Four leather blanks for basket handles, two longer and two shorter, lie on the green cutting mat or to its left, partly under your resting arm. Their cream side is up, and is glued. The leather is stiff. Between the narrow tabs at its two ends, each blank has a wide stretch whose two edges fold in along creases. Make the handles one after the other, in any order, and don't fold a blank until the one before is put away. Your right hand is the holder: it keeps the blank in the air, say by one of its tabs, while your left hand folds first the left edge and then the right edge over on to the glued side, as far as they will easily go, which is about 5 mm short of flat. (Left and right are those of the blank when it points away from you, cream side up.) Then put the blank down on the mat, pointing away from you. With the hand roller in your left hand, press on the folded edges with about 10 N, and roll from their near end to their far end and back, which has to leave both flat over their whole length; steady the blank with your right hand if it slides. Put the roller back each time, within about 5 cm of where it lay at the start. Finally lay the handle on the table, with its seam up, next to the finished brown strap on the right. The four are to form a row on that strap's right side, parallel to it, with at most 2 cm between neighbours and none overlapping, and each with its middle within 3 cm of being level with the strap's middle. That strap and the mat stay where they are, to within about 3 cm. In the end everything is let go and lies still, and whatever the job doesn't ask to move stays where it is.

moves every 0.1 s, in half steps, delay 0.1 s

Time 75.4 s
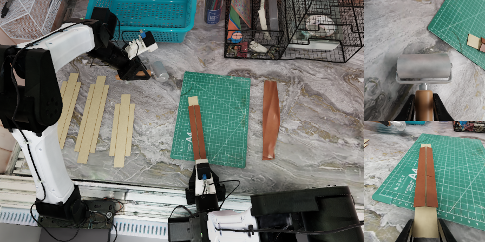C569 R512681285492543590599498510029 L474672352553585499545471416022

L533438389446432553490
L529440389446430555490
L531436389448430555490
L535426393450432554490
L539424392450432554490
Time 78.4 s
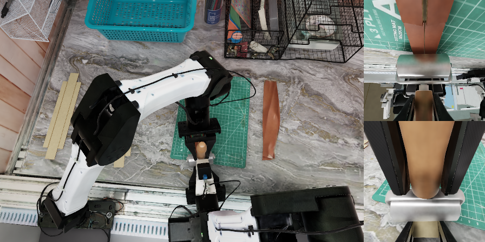C569 R512681285492543590600499510029 L511665288507574433599501511022

L470540641557512509490
L471542649555510507490
L474542639551510508490
L475542629549510508490
L477542626549510508490
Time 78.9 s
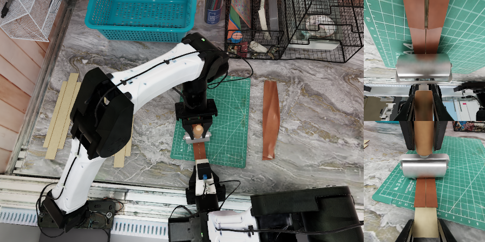C569 R512681285492543590600499510029 L509666305506587451599500511022

L477540626547510508490
L479540626545510508490
L482540616541508509490
L482540618543506508490
L484538600535506505490
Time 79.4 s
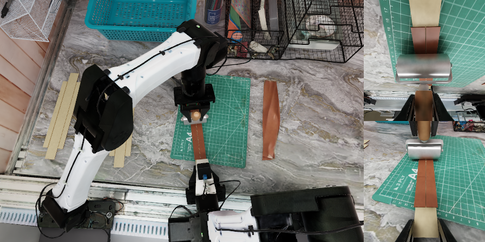C569 R512681285492543590600499510029 L507667319504594465599500510022

L486536575526506504490
L490526543514506503490
L492516519506506499490
L496516494498504498490
L498514474492504499490
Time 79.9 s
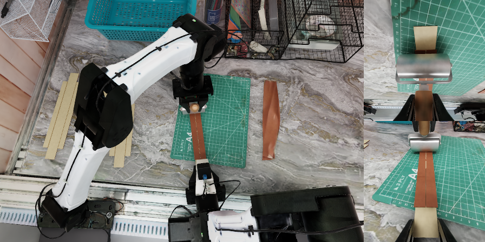C569 R512681285492543590600499510029 L507667323504595470600499510022

L500514456486504499490
L501514438478504500490
L502514428476504500490
L504514423476504502490
L504514425476504502490
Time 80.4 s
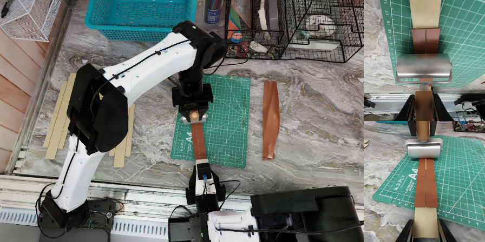C569 R512681285492543590600499510029 L508666312507591459600497509022

L504514429478504502490
R502500502500500500524 L502514432478504502490
R502500502500500500524 L502516434480504502490
R512486495500502496522 L501516446486504501490
R517472487497502494500 L501516460490504503490
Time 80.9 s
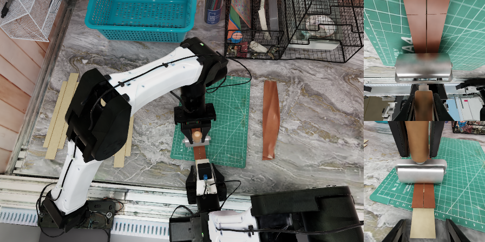C569 R513681285492542590599497510052 L509666296507582443600498509022

R510460479498502498500 L498516480
R500450476500500504500 L496518496502504502490
R491452487507500509500 L495518506506504501490
R490458497509502511500 L493518513508504501490
R492466503511502511500 L484500523512512503490
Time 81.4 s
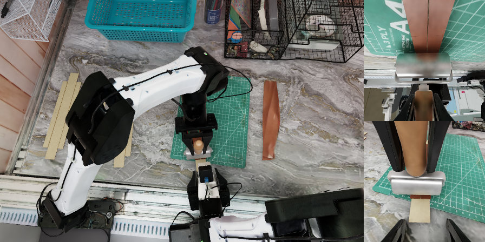C569 R515679281494548587599494511052 L510666291508577437599498510022

R488468505511502511500 L474480530514516501490
R486468503511500513500 L457466558529528489490
R484468503511500513500 L443452579540536477490
R493468507507498507500 L418450597553546465490
R503470510504496502500 L403448611564552454490
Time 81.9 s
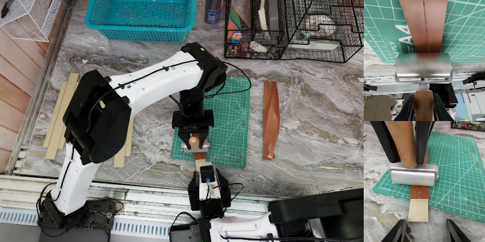C569 R515677281493548587599496510052 L504666299506584446600491497022

R517474515496496494500 L414450622570560446490
R534478517487496489500 L439456632575566441490
R536482523477496488500 L458464640579572439490
R534486525471494488500 L464470642581574439490
R525492530467494489500 L464464640585574439490
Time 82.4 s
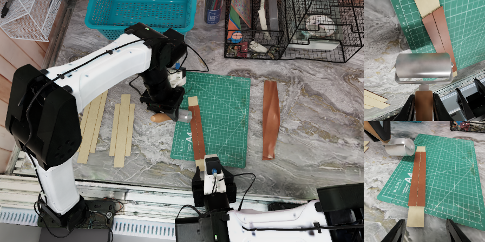C569 R518670284491555583599499511052 L489664319522594473586468460022

R517500531465492489500 L466456643587572436490
R505508532463492489500 L470448639589572434490
R497512530461490489500 L476442639591574432490
R486514529461490491500 L475442633588574430490
R474508530461490495500 L475440629588574430490
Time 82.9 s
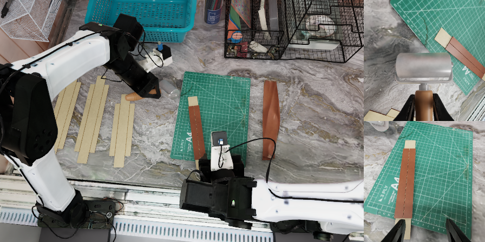C569 R522669292496572569600497509052 L477666340547588496554467423022

R468508529462490497500 L473450635587568434490
R468512529462490497500 L472462639583562441490
R470520527461490495500 L472478647580550451490
R472524524461490493500 L473490649577540457490
R468520529463492495500 L489508601559528467490
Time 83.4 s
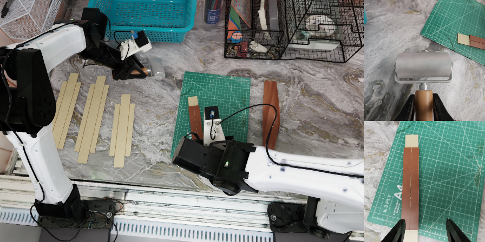C569 R518668300497585552600498509052 L467673362569572506523486404022

R465518533466494499500 L501522554542520474490
R463516537474494500500 L510512519528514480490
R465518537480496500500 L513502513522512480490
R468518531486494499500 L509500511517508485490
R474518528490496499500 L505504508511506489490
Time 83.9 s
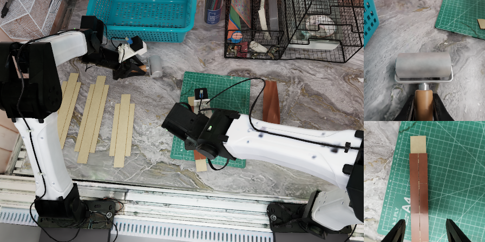C569 R511669308498592539600499508052 L466681367576565509515497401022

R483516517494496501500 L503504506507504493490
R489514511496496500500 L501504506505502494490
R491512507 L498504504506502496490
R491512507 L498504504504502496490
R491510507 L498504504
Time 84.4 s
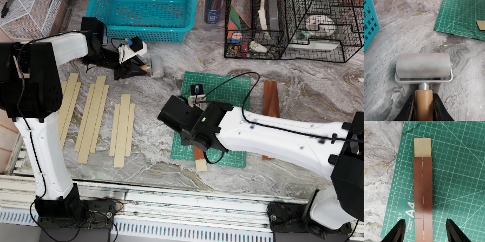C569 R511670309498593537600499508052 L467681367577563510514498401022

R491510507 L496504504
R491508507 L496502504
R491504507 L498502504
R491500507 L498502504
R493498507 L496502502
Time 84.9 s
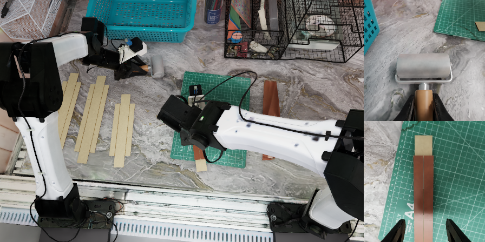C569 R510671309498593536599498510052 L468681367578561510513499401022

R496500504 L496502502
L496502502
L496502502
L496502502
L496502502
